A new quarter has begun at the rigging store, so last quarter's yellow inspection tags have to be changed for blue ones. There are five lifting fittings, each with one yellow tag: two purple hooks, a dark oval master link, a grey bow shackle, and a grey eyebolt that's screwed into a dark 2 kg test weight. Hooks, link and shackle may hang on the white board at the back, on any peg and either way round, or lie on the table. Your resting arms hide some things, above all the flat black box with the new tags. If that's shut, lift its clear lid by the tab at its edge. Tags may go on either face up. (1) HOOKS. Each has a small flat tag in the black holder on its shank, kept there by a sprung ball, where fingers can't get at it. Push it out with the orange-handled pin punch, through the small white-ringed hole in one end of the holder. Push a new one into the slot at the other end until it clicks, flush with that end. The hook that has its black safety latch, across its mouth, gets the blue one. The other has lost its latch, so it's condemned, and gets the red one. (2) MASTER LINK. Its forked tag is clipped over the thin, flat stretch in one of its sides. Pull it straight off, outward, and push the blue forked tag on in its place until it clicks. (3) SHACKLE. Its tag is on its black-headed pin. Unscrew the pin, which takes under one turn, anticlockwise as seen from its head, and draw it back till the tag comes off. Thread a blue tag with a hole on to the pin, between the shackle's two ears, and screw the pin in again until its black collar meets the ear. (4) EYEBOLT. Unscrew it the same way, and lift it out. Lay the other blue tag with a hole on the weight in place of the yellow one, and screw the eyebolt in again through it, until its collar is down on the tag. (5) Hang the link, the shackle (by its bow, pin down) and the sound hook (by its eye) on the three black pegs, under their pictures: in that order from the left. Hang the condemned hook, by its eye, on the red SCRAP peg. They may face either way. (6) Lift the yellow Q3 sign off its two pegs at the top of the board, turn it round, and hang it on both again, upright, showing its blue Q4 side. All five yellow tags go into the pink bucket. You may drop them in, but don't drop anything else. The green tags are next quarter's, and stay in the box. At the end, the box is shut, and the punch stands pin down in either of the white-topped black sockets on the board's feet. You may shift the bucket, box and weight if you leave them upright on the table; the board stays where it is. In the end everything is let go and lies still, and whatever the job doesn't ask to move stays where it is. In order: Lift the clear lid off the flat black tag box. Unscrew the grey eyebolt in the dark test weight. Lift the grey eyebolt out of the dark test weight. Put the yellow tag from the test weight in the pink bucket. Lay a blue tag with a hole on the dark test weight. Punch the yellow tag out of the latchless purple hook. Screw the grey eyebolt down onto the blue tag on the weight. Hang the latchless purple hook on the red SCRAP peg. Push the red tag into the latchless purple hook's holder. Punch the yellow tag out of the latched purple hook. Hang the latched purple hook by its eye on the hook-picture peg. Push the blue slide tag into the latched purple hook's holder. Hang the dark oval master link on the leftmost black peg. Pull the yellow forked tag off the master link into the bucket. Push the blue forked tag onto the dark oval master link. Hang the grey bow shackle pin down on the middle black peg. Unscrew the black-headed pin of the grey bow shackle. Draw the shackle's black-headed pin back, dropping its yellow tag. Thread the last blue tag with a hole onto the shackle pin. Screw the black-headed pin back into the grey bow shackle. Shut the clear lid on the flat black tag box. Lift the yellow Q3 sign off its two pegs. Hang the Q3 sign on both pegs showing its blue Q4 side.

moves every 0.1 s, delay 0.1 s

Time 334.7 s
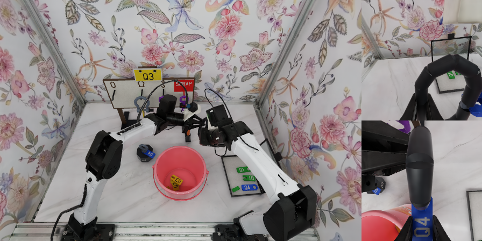C550 R527667364477584549597524504025 L529668383597523500499506400014

R503506483495501498490 L500500504
R503506484495501498490 L500500503
R502507485495501498490 L500502503
R502508485494501498490 L500502503
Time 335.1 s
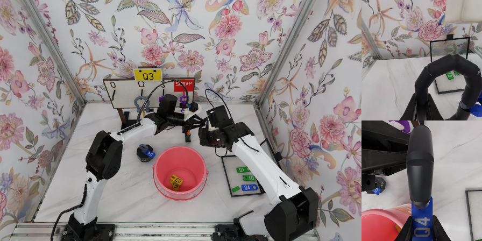C550 R528667364478584550597524503025 L529667383597523500499505400014

R502508485494501498490 L500502502
R502508485494501498490 L500502502
R502508486494500498490 L500502502
R502507488495500499490 L501502502
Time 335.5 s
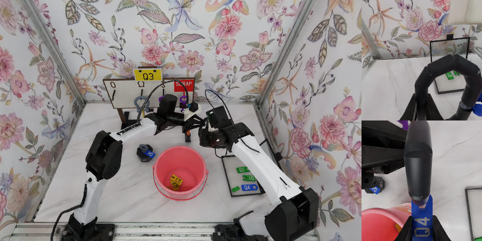C550 R528668362479585549597523502025 L529667383597524500499505400014

R501505492497500499490 L501502502
R500503496 L500502502
L501502501
L501502501
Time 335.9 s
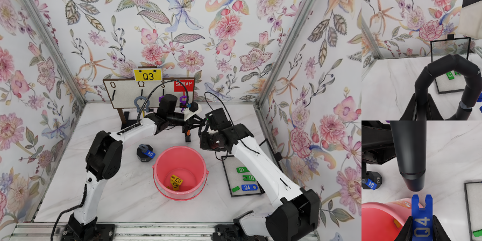C550 R528669360480586546598522501025 L529667383597524501500505400014

L500502501
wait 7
L500502500
L500502500
L500502500
L500502500
L500502500
R499497503 L500502500
R499495505502500500490 L500502500
R498493507 L500502500
R497490509503500500490
R497491508
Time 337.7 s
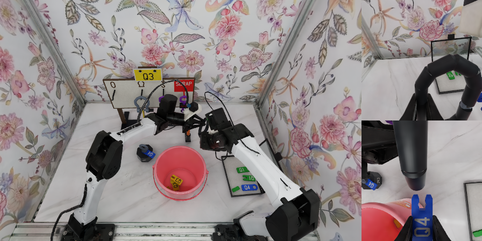C550 R528668360480586547597522501025 L529667384597524501500505400014

R498495506
R498498504
R498498504
R498498503
R498498503
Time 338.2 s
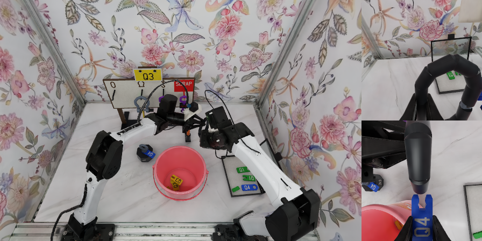C550 R528667361480585548597522501025 L529667384597524501500505400014

R498498503
R499499502
hold
hold
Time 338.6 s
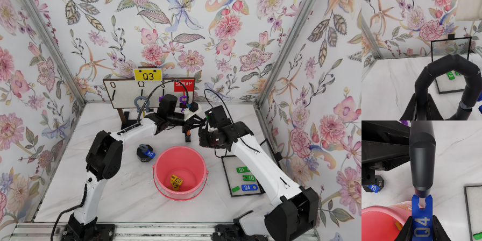C550 R528667362480585548597522501025 L529667384597524501500505400014

hold
R501501500
R502501501
R502501501
R502501500
R501501500
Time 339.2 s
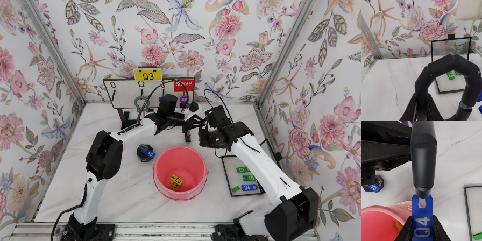C550 R527667362480585549598522502025 L529667384597524501500505400014

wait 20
R500500502
R500501505
R499501507500499501490
R499501509
R498500507
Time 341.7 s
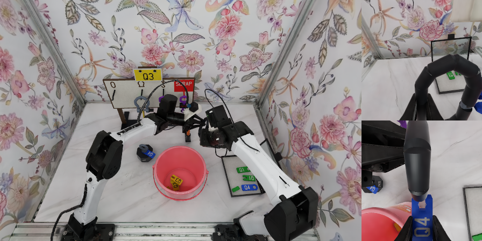C550 R528668363480585548597522502025 L529667384597524501500505400014

R497498506
R497497504
R498497505
R498497505
R498497505
R498497505
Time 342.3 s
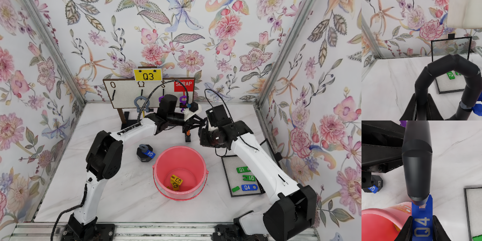C550 R528668364479586548597522502025 L529668384597524501500505400014

R499497504
R499497502
R500498501
R500498500
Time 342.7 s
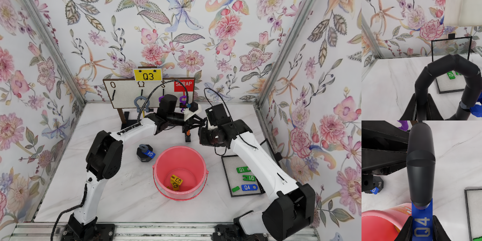C550 R528668365479585548597522503025 L529668384597524501500505400014

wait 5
R500497505502500500490 L502500496500501500490
R500495509503501500490 L504500492500502500490
R500495510 L504500492
R500495512504501500490 L503501492499503500490
